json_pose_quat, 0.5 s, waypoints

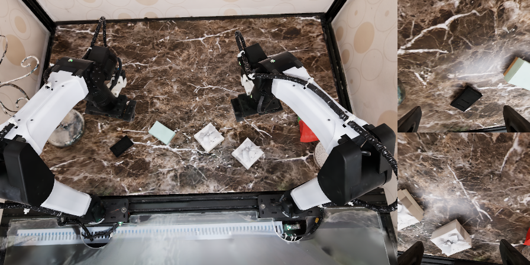R 276 -191 124, 0 0 -100, 22 -98 0, 90. L 293 232 110, -2 0 -100, -23 -97 1, 95. Camera 4 -27 811, 30 0 -95, -3 -100 -1
{"right": {"position": [0.276, -0.191, 0.124], "rotation": [0.001, -0.994, -0.111, 0.001], "gripper": 0.090}, "left": {"position": [0.293, 0.232, 0.110], "rotation": [0.003, 0.993, -0.117, -0.009], "gripper": 0.095}}

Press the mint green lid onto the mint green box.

{"right": {"gripper": 0.091}, "left": {"position": [0.290, 0.235, 0.122], "rotation": [0.003, 0.994, -0.105, -0.002]}}
